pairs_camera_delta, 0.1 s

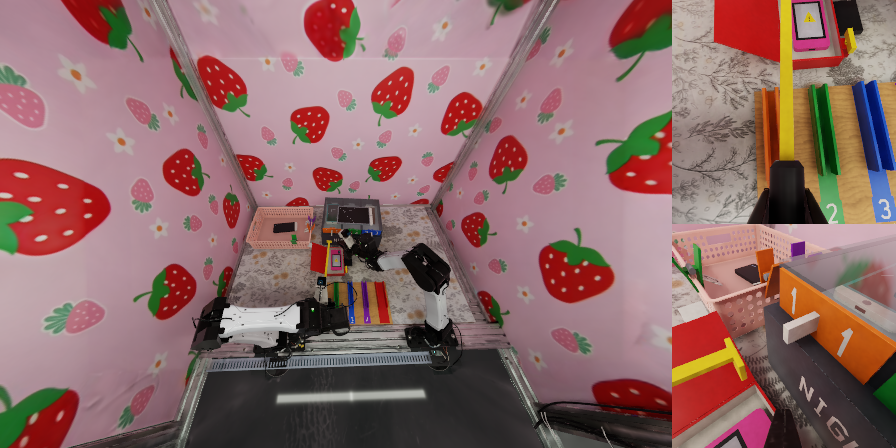R 17 99 965, -75 -22 62, 60 -63 50, 0. L -53 305 745, 4 2 100, 100 5 -4, 20. Camera 893, 0 -63 -77

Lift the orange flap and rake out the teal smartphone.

R: position x=-15 y=-6 z=+8 rotation rx=+0.9 ry=+0.3 rz=+4.2 | L: position x=+0 y=+0 z=+0 rotation rx=+0.0 ry=+0.0 rz=+0.0 grip=-20
